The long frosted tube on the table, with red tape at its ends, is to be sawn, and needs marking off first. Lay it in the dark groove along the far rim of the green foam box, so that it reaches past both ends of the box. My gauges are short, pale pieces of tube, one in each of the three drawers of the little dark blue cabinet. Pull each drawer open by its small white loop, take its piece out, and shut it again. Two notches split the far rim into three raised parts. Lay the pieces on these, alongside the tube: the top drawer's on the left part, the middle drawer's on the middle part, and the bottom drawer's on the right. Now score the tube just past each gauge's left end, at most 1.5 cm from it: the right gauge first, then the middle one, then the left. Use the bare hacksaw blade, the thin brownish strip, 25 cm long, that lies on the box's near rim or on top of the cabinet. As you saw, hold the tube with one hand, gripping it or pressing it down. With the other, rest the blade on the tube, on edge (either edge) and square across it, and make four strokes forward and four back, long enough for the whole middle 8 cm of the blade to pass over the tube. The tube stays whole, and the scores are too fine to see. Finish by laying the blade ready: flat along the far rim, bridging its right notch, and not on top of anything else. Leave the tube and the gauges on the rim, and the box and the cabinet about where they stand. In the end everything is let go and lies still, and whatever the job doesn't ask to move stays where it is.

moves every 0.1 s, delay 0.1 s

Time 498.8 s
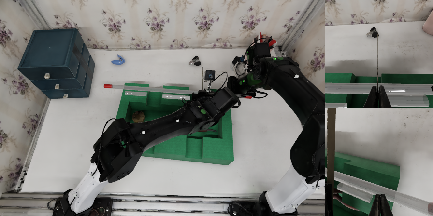C563 R555666347468592524595532503000 L533663348507553585600502490001

R500507501 L489513446493502504500
R501507501 L494516473493504504500
R501507501 L501517501493505503500
R500507501 L506519521493506502500
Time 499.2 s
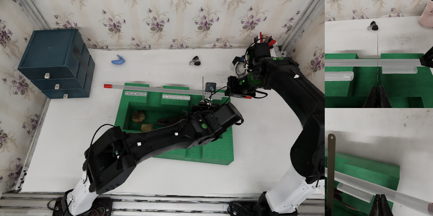C563 R555666347468592524595532503000 L532663337508553584599503489001

R500507501 L505521534493505503500
R500507501 L504523537493505505500
R500507501 L503525535492506506500
R501507501 L504524534493506506500
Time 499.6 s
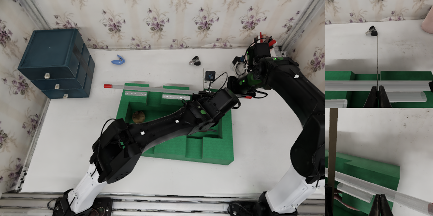C563 R555666347468592524595532503000 L534663352509554584599502489001

R501507501 L504523534493505506500
R501507501 L504523531493504505500
R500507501 L502517502495502503500
R501507501 L500510474496501501500
